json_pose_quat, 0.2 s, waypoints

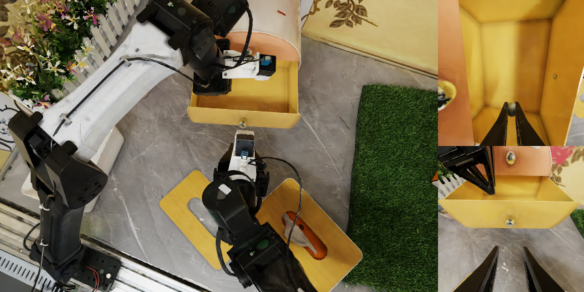R 342 41 133, 87 26 -42, 29 -96 1, 40. L 455 128 167, 22 -19 -96, -94 -31 -15, 11. Camera 162 13 742, 27 12 -96, 37 -93 -1
{"right": {"position": [0.342, 0.041, 0.133], "rotation": [0.074, -0.833, -0.127, -0.534], "gripper": 0.040}, "left": {"position": [0.455, 0.128, 0.167], "rotation": [0.013, 0.797, -0.586, 0.148], "gripper": 0.011}}

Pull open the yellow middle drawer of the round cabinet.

{"left": {"position": [0.465, 0.125, 0.155], "rotation": [-0.005, 0.792, -0.586, 0.173], "gripper": 0.006}}
